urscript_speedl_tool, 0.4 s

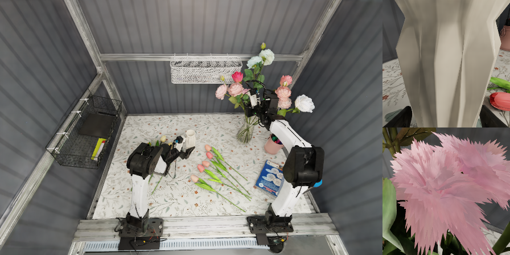R 321 617 686, -29 37 88, 93 -11 35, 16. L -13 807 534, 76 9 65, 65 -2 -76, 73. Camera 887, 0 77 64, 100 0 0

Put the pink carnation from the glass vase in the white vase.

speedl(in_tool([0.001, 0.000, -0.003, 0.00, 0.00, 0.00]), a=5) # right
rq_move(232) # right
speedl(in_tool([0.002, 0.001, -0.001, 0.00, 0.00, 0.00]), a=5) # left
rq_move(77) # left
